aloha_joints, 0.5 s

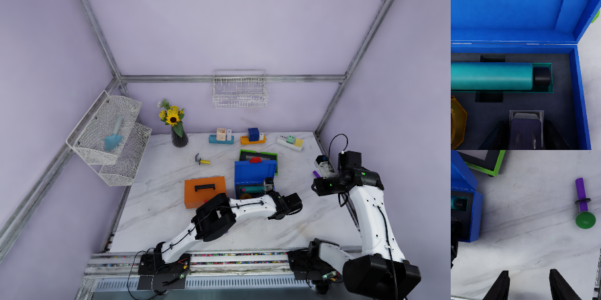R joints -14 63 64 -68 -10 -22, 237 -332 192, 42 7 -91, 17 -99 0, 43. L joints -71 135 109 -50 -37 -68, 255 -139 47, 64 2 -76, 2 -100 0, 40. Camera -128 63 874, 64 -1 -77, -2 -100 0
[-1.244, 2.358, 1.896, -0.877, -0.653, -1.190, 0.43, -0.252, 1.095, 1.112, -1.180, -0.171, -0.382, 0.46]

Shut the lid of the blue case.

[-1.232, 2.094, 1.728, -0.939, -0.596, -1.258, 0.37, 0.176, 1.252, 1.257, -1.131, 0.020, 0.054, 0.57]
